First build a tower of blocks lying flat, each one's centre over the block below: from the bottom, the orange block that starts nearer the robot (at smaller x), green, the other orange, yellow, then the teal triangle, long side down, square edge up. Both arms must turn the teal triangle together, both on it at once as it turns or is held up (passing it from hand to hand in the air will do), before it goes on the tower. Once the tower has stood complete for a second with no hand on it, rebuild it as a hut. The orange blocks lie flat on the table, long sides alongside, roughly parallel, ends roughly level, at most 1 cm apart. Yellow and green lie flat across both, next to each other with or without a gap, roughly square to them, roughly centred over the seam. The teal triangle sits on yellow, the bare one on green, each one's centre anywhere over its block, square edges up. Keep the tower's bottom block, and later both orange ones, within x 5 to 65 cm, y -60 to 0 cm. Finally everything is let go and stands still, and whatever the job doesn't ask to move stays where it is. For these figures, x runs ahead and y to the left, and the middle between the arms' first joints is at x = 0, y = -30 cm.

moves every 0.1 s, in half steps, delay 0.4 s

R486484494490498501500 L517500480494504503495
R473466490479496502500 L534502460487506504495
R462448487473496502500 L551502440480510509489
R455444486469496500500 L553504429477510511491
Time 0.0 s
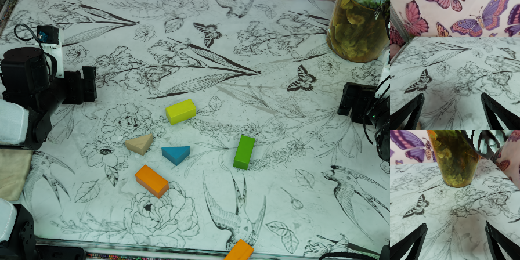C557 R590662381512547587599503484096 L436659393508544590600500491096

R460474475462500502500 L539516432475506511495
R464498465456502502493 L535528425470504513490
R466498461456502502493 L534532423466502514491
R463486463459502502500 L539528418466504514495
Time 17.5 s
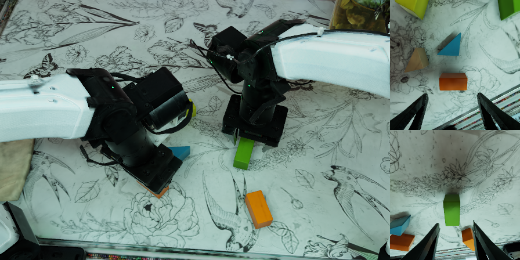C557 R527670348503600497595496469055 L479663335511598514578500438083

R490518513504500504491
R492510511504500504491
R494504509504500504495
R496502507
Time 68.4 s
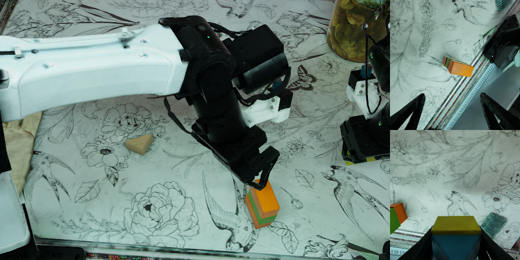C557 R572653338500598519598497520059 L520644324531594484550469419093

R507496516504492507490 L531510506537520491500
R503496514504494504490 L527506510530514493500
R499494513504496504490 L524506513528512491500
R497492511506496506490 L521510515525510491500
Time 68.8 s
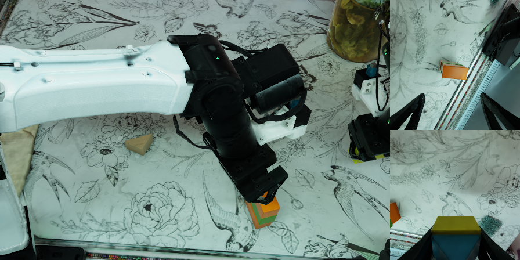C557 R577654339499598518597497522059 L523645321532595493540480411093

R499492513506496506490 L523512514527512493500
R499494513504498507490 L525510508527512493500
R499494513504498507490 L527510510527512490500
R497494511503498506490 L524512510524510493500
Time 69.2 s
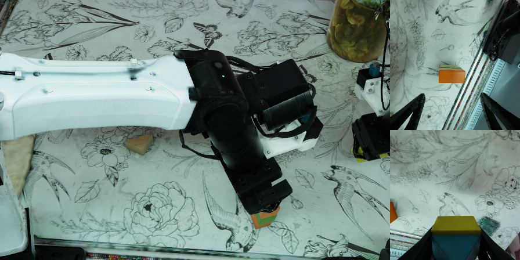C557 R578654340499598518597497523059 L525646319533595499533488406093

R496492513506498506490 L518508515520506494500
R494490511506496506490 L518502518516504493500
R494490511506498506490 L517502520513502493500
R493490510506498506490 L516502518513500493500
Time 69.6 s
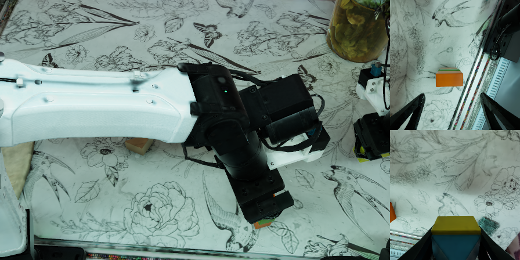C557 R579655340499598518597497523059 L526648317534594503526494404093

R493490510506498506490 L514504520513500493500
R496490510504498504490 L513504518511500494500
R497490508 L511502514508500494500
R497490508 L509500511507500496500
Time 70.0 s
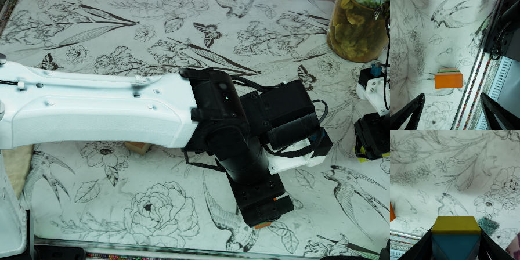C557 R579655340498598518597497524059 L527647317534594505524496403093

R497494506 L506502506
L501502504
hold
hold
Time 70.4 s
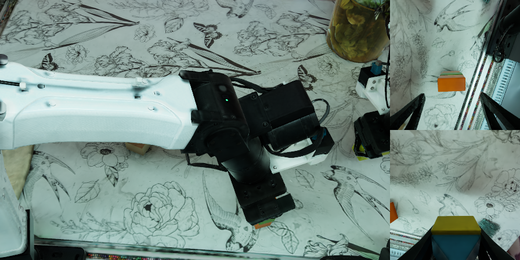C557 R578654341496598519597499525059 L528648319537593509524499403093

hold
hold
L499520499
L500536500
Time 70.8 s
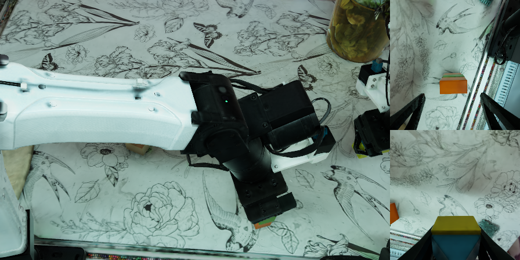C557 R578653342496598520597499525059 L529648320537592510524501403093

L503546500499498501500
L507542501
L511534503
L510534504
L508536503
L506536500
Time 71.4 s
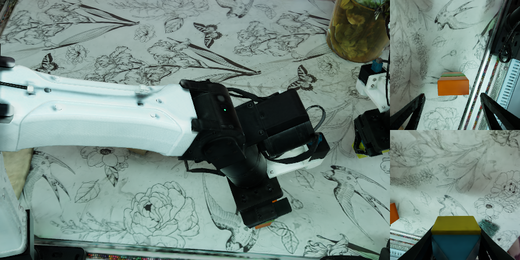C557 R578653342496598520597499525059 L528652320537592510524501403093

L503538500
L503538500
L504536501
L504528501
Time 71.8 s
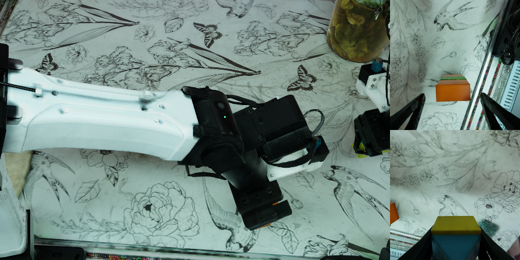C557 R578653342496598520597499525059 L529655320538592510524501403093

L504522501
L503518500
L501520499
L500520500
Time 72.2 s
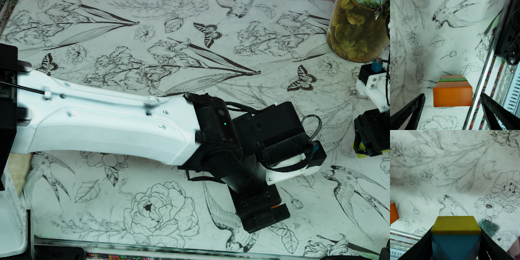C557 R578653342496598520597499525059 L529658320538592510524501403093

L500518500
L500510500
hold
hold
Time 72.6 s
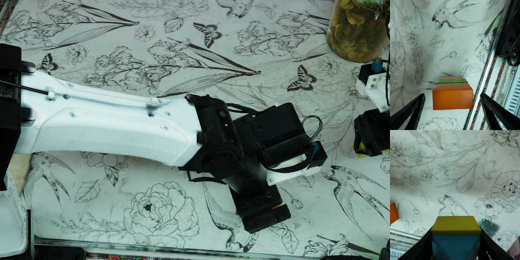C557 R578653342496598520597499525059 L529659320538592510524501403093

hold
L500500500500498500470
L500500500500500500470
L500500500500500500460
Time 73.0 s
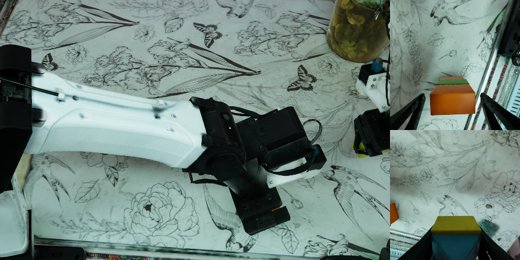C557 R578653342496598520597499525059 L529660320537593510524501403093

L500498500500500500460
L490480499500500500460
L482460496500500500460
L452456489500500500460
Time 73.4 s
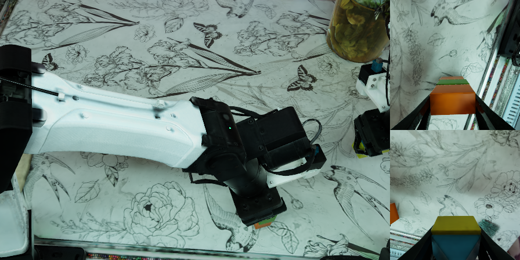C557 R578653342496598520597499525059 L529660320537593510525500403062

L426454481
L416458479
L426498481
L445532485
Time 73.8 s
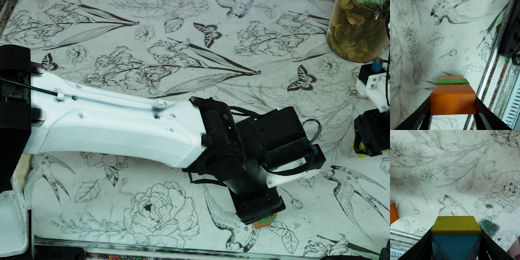C557 R578653342496598520597499525059 L528660320536593510525500403059

L456550487
L479530493
L511510500503500489490
L533498504504500484490
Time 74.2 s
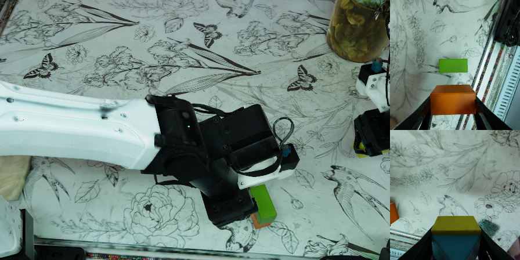C557 R578653342496598520597499525059 L515659316535593509525500403059

L537502505504500487490
L528512503501500493490
L520516503
L520510503
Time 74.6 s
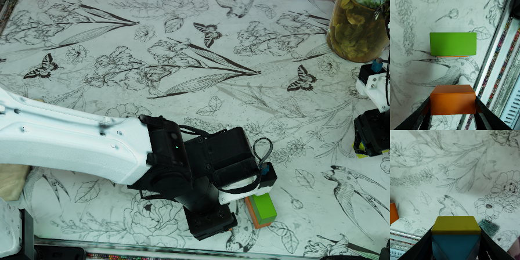C557 R578653342496598520597499525059 L512665316534594509525500403059

L520506503
L520508503
L520506503
L517502503
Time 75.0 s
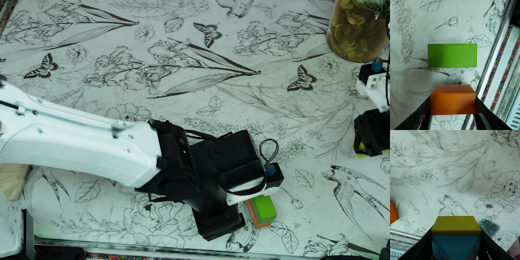C557 R578653342496598520597499525059 L514668316535593509526500403059

L516494501
L513490501
L511490500
L511490500
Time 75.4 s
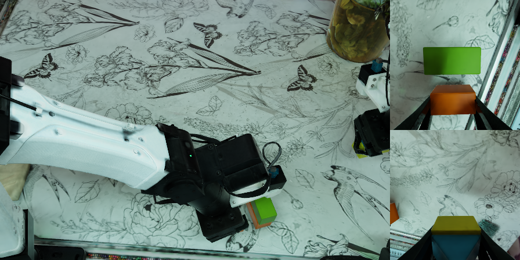C557 R578653342496598520597499525059 L516671316535593509526500403059

L510490501
L508490500
L508490500
L508492500
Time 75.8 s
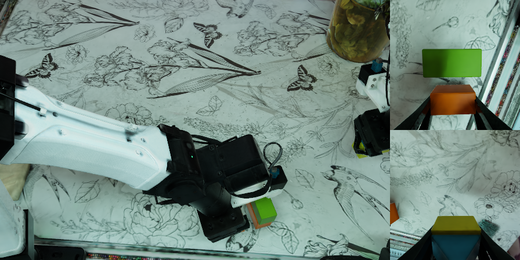C557 R578653342496598520597499525059 L516671317535593509526500403059

L506492500
L504494499
hold
hold
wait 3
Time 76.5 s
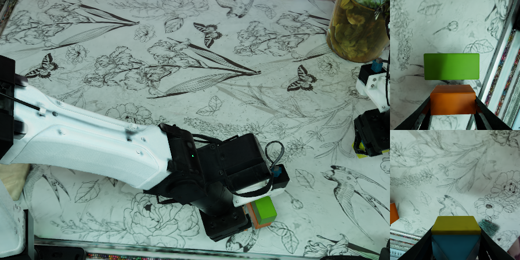C557 R578653342496598520597499525059 L517670317536593510525500403059

L504508501
L511514503501500499490
L514518503
L516524504
L510520504
L511518506
L511518506
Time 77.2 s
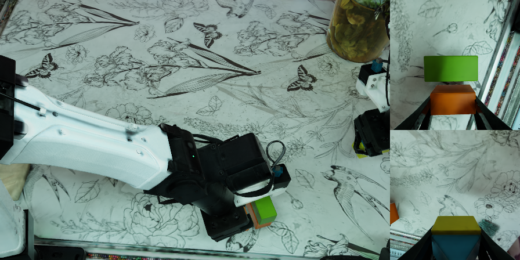C557 R578653342496598520597499525059 L518671317537592510525500403059

L514522506
L510522504
L506516503
L503512503
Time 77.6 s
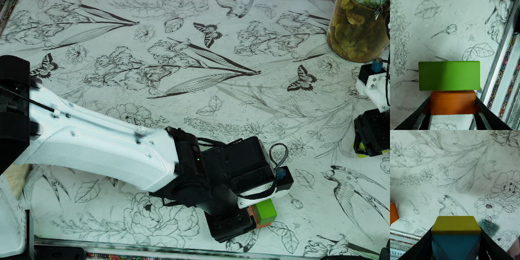C557 R578653342496598520597499525059 L520672317538592510525500403059

L500510503
L500510503
L499510501
L499510501
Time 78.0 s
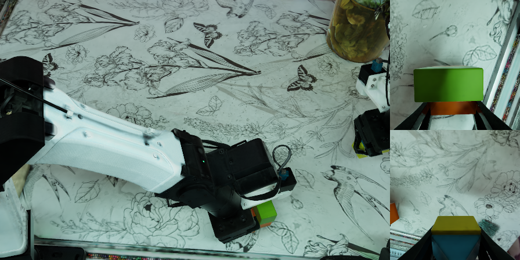C557 R578653342496598520597499525059 L521674317538592510525500403059

L499506501
L499504501
hold
hold
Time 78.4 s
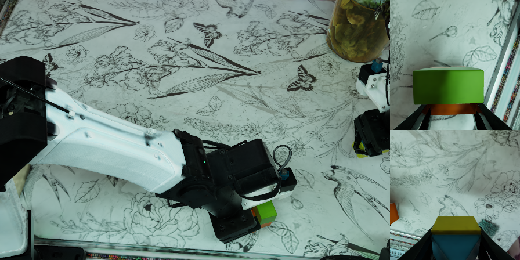C557 R578653342496598520597499525059 L521675317538592510525500403059

L499504501500498500504
L499506501
L497504500500500500518
L497504500500500500518
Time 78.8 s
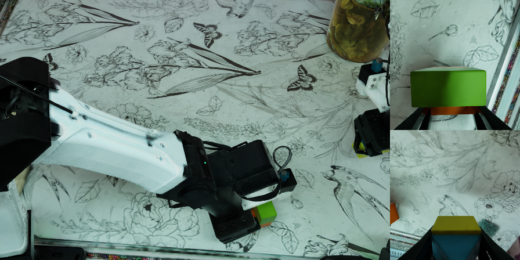C557 R578653342496598520597499525059 L521675317537592510525500403059

L496474499500500500512
L494446500
L496410499499500504500
L500378500
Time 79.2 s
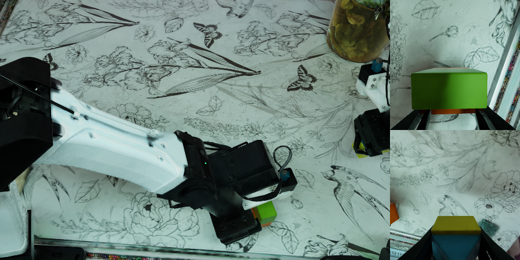C557 R578653342496598520597499525059 L522675318538592510526500403076

L506390503496500516500
L503424503492500531500
L494470503490500538517
L477512497489502540517
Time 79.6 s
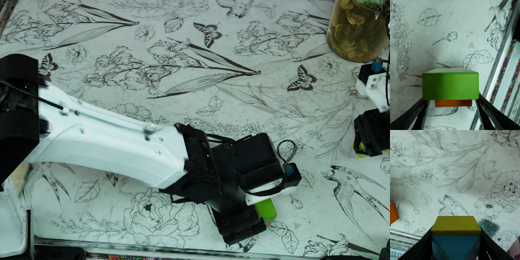C557 R578653342496598520597499525059 L524665318539591511526500403076

L462528493490502538509
L470518493490502530500
L486504497492502523500
L493500499492502520500
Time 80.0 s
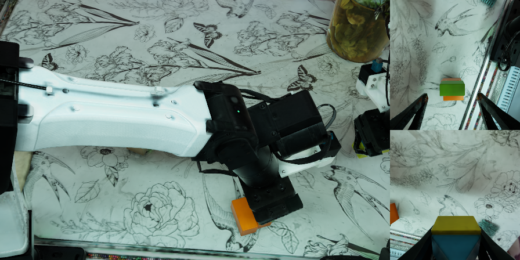C557 R578653342496598520597499525059 L532653320533594510526501403093

L489502497493502518500
L482506496493502516500
L475506494493502513500
L477506494494502509500
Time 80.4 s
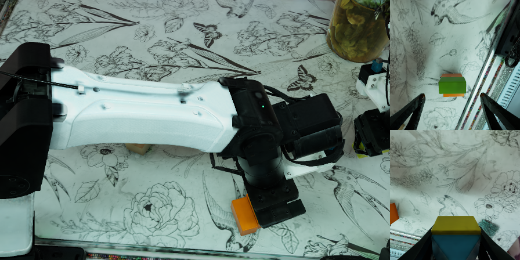C557 R578653342496598520597499525059 L532654320524597508526501403093

L483504497496502507500
L483504497496502507500
L484502499496502507500
L490502499
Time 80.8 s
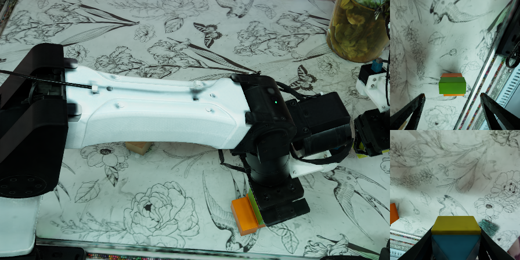C557 R578653342496598520597499525059 L532655320520598507526501403093

L496500499
hold
hold
hold
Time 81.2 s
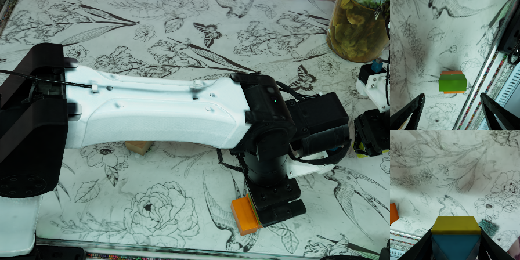C557 R578653342496598520597499525059 L529655320517598505525501403093

hold
hold
hold
hold
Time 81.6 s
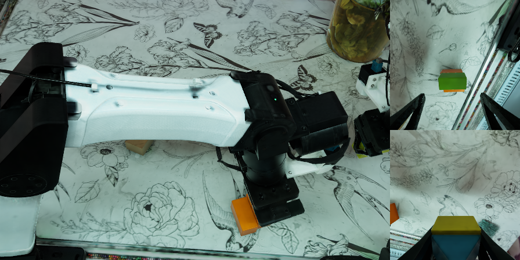C557 R578653342496598520597499525059 L529655320517598505525500403093

hold
L500520503
L499536501
L497550503
L494554503
L497544503
L500534503
L501528501
L499530501
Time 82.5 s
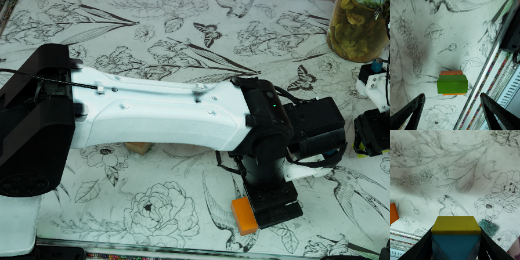C557 R578653342496598520597499525059 L529660320516599505525500403093

L497530500
L496532501
L496530501
L496524501
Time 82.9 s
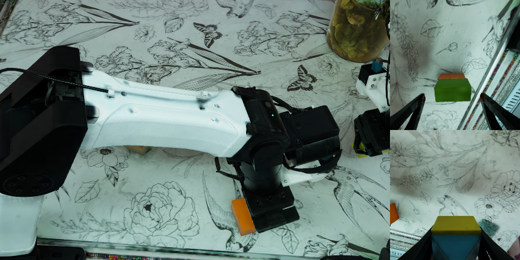C557 R578653342496598520597499525059 L529663320517598505525500403093

L494518500
L494514500
L493514499
L492514497
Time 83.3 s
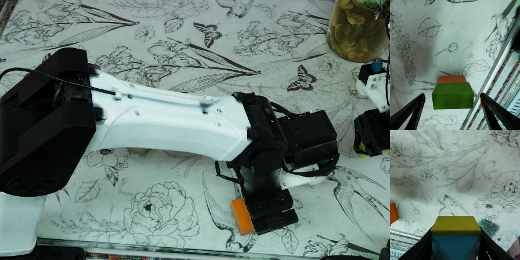C557 R578653342496598520597499525059 L530666320517598505525500403093

L490514499
L493510499
hold
hold
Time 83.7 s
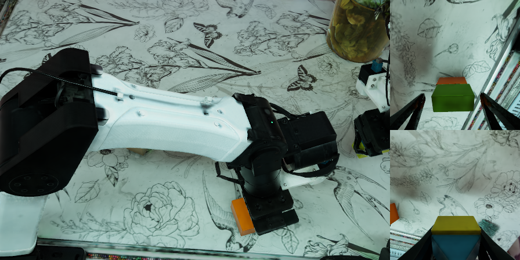C557 R578653342496598520597499525059 L530667320518598505525500403093

hold
hold
hold
L500500500500500500470
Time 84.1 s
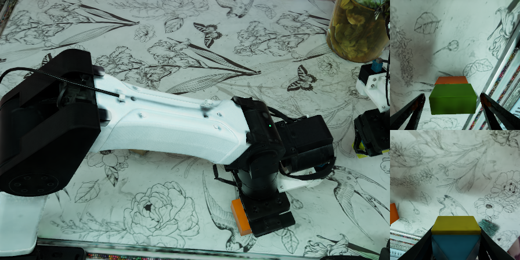C557 R578653342496598520597499525059 L529668320517598505525500403093

L500500500500500500470
L500498500500500500460
L500498500500500500460
L500482500500494500460
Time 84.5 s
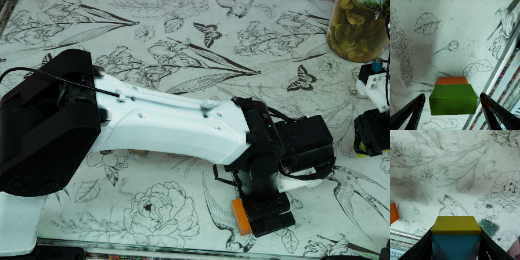C557 R578653342496598520597499525059 L529668320517598505525500403079

L499464501500490500460
L499462501500474500460
L500462503501460499490
L501464504501448496490
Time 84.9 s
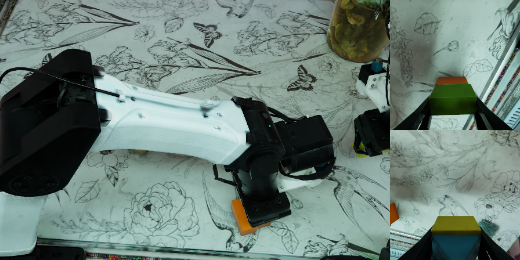C557 R578653342496598520597499525059 L529668320517598505525500403060

L500466506504444496490
L500464508504440496490
L503462506506440494490
L503462506507440496490
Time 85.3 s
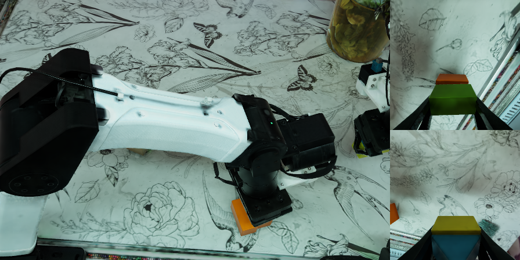C557 R578653342496598520597499525059 L528667320514599505538499407060

L501464507507440496490
L500466508506438497490
L494472509507438499490
L493476507506438500490
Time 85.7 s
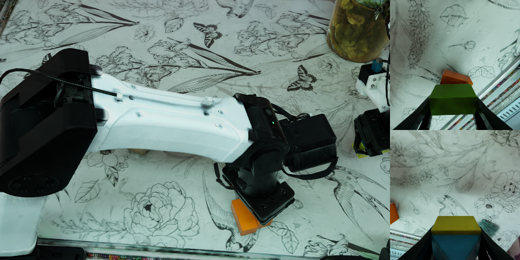C557 R578653342496598520597499525059 L527665321512599509561499421060

L492482506506440500490
L492486506506440503490
L490490507506440503490
L490490507506438503490
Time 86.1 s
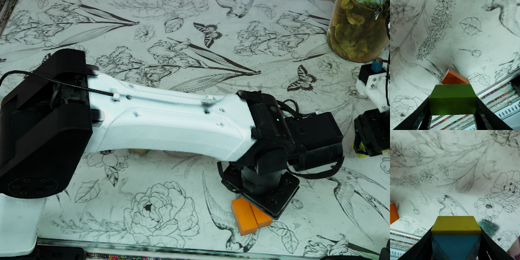C557 R578653342496598520597499525059 L528663322511599512579499438060

L487490507507438504490
L487488507507440504490
L487490507507440504490
L483490506506440506490
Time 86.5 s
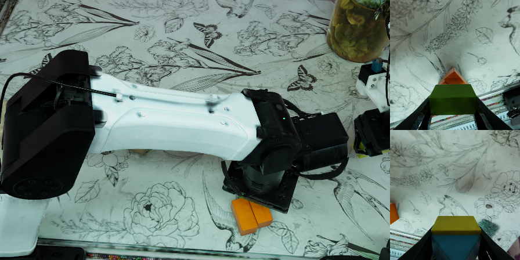C557 R578653342496598520597499525059 L527662323507599515594498466060

L483492506506440506490
L482492507506440506490
L480494509506440506490
L483494506507456507490
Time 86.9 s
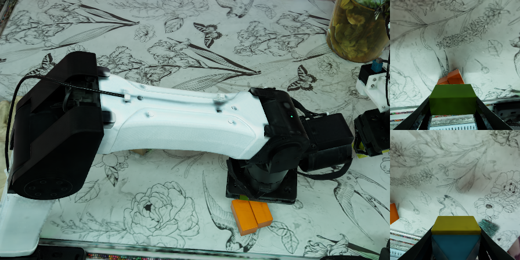C557 R578653342496598520597499525059 L527662324503599516600498493060

L486492503507472507490
L486492503507484507490
L487490504507490507490
L490490504507494507490
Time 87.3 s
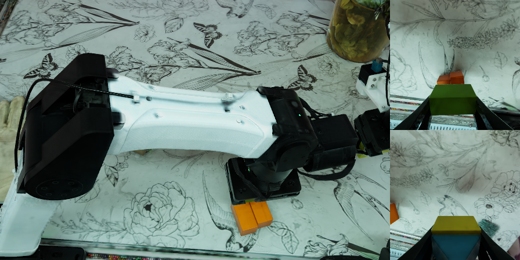C557 R578653342496598520597499525059 L526662324498599515598499519060

L490490504507496507490
L492492503506498506490
L492498503
L494500500
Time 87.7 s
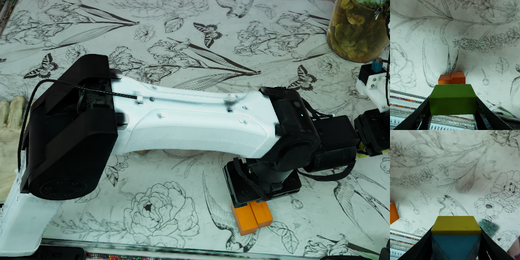C557 R578653342496598520597499525059 L525662324497599516597499524060

hold
hold
hold
hold
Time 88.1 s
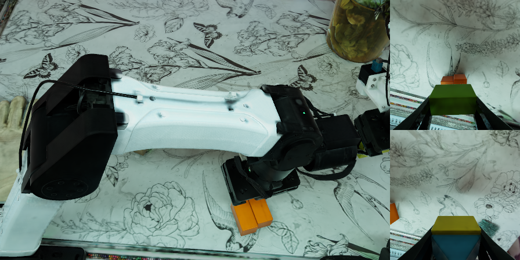C557 R578653342496598520597499525059 L524661325494598518596501526060

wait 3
L504512496
L504522493499498499490
L506528491
L503530492
L499528493497496500490
L499526496
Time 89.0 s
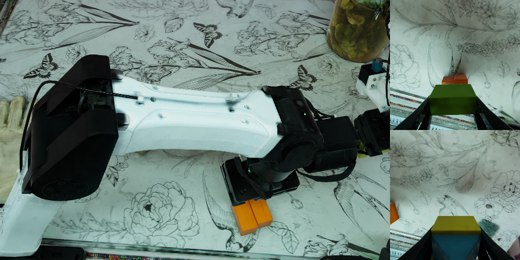C557 R578653342496598520597499525059 L524661324494598518597501526060

L499526496
L497530494
L496530496
L496524496
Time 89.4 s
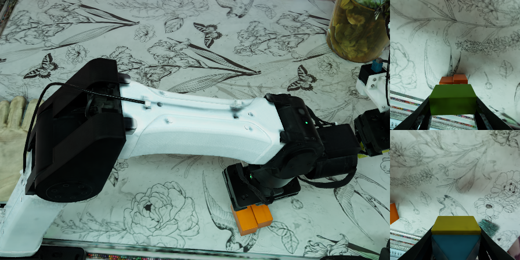C557 R578653342496598520597499525059 L525664324494598518596501527060

L499518496
L499512496
L496512496
L496512496
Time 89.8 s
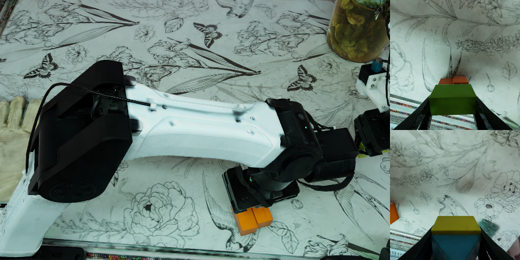C557 R578653342496598520597499525059 L525667324494598518596501527060

L496512496
L496510496
L499506496
L500502497
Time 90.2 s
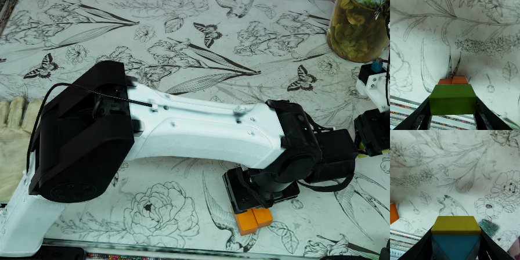C557 R578653342496598520597499525059 L525667324494598518596501527060

L499502496
hold
hold
hold
